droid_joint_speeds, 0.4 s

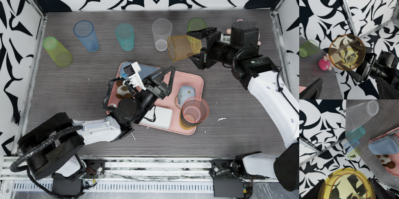R joints 14 85 66 -14 -35 93, 394 -115 255, 54 72 -44, -57 -8 -82, 69. L joints -54 97 35 74 -16 -59, 304 -33 246, 78 -60 19, -41 -27 87, 88. Camera 2 1 873, 31 3 -95, 0 -100 -3

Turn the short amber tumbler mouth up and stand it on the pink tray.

[0.03, 0.00, 0.01, -0.01, 0.00, 0.00, 0.30, 0.01, 0.00, 0.07, -0.04, 0.05, 0.01, 0.02]
